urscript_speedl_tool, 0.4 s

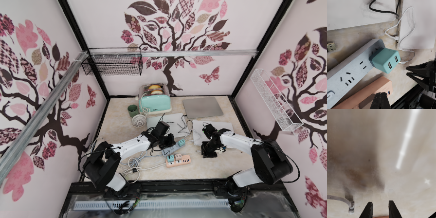R 253 852 316, -21 97 -9, 12 -6 -99, 21. L 59 776 364, 63 75 20, 77 -64 0, 0. Camera 883, -1 77 64, 100 1 0

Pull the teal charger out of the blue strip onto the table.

speedl(in_tool([-0.013, -0.076, -0.122, 0.37, 0.33, -1.65]), a=5) # right
rq_move(197) # right
speedl(in_tool([0.000, 0.000, 0.000, 0.00, 0.00, 0.00]), a=5) # left
rq_move(255) # left
